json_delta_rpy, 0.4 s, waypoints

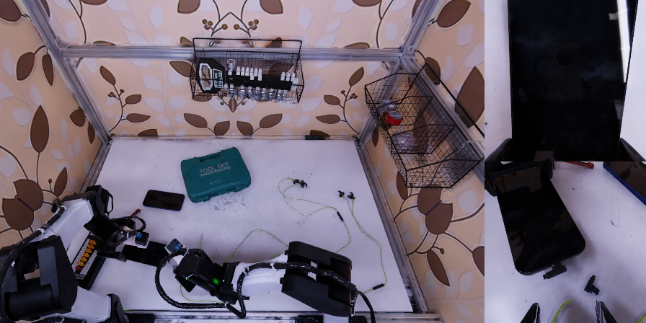R 166 142 62, 48 66 -58, 81 -59 -2, 37. L 213 316 57, -5 -24 -97, -99 17 1, 72. Camera -118 -47 890, 64 0 -77, 1 -100 0

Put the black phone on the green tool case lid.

{"right": {"position": {"x": 4.9, "y": -4.1, "z": -8.2}, "rotation": {"roll": -2.8, "pitch": 2.0, "yaw": -10.9}}, "left": {"position": {"x": 79.1, "y": -51.6, "z": 18.1}, "rotation": {"roll": -0.8, "pitch": 0.3, "yaw": 9.5}, "grip": 0.34}}
